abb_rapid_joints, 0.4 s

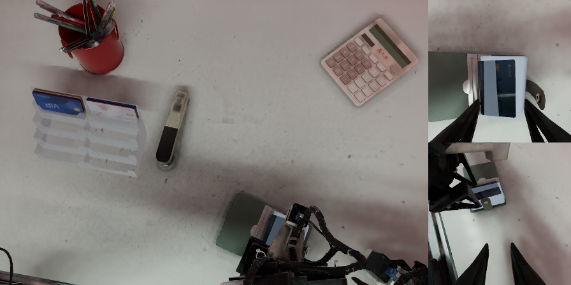R joints -22 56 23 -52 -41 -82, 161 -248 65, 30 59 -75, 88 -47 -1, 35. L joints -75 122 85 -42 -17 -61, 162 -107 26, 32 -10 -94, -20 -98 3, 66. Camera 158 -5 817, 23 6 -97, 18 -98 -1
T_ROB_R: MoveAbsJ [-21.8,56.2,23.1,-51.8,-40.5,-81.9], vmax, fine, tool0;
T_ROB_R: g_MoveTo 35.0;
T_ROB_L: MoveAbsJ [-75.1,121.9,85.5,-42.2,-16.7,-61.2], vmax, fine, tool0;
T_ROB_L: g_MoveTo 66.2;

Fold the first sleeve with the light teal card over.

T_ROB_R: g_MoveTo 35.6;
T_ROB_L: MoveAbsJ [-75.1,122.2,85.5,-42.2,-16.7,-61.2], vmax, fine, tool0;
T_ROB_L: g_MoveTo 63.6;
